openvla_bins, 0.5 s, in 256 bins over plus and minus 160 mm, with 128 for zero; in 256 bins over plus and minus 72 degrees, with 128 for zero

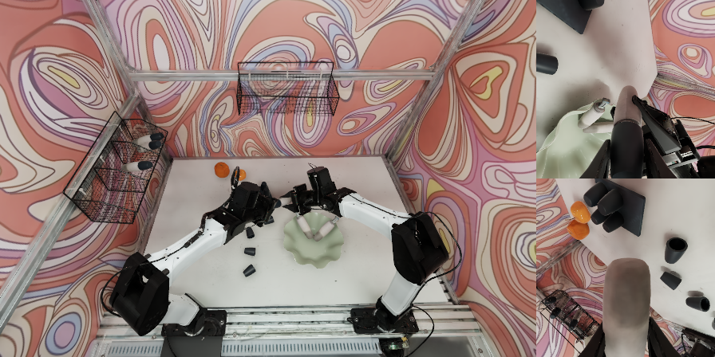R 61 84 883, -74 14 66, 22 98 4, 33. L 17 93 829, 57 -10 82, 30 -90 -32, 31. Camera 896, -1 -63 -78

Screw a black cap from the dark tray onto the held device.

131 126 128 124 129 123 0 130 128 127 185 119 210 66
